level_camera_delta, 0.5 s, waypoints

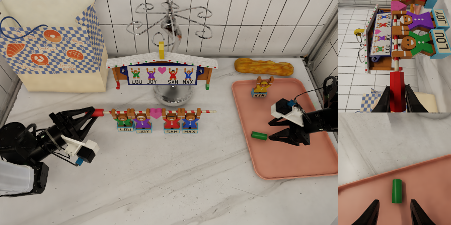R 320 648 370, -70 70 16, 23 0 97, 46. L -205 560 368, 74 0 67, 4 100 -4, 20. Camera 714, 1 83 56, 100 -1 0

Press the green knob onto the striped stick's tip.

R487546508501502500499 L500500500500500500480
